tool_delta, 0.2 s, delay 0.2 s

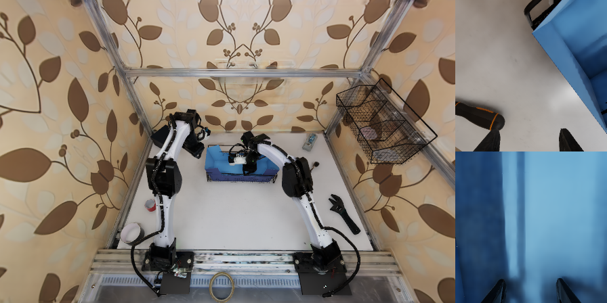R 92 860 570, -25 97 -1, 3 2 100, 42. L -167 728 582, 3 100 9, 77 4 -64, 49. Camera 880, 0 77 63, 100 0 0

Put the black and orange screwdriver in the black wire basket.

R513505503498506499501 L468471496502498456507
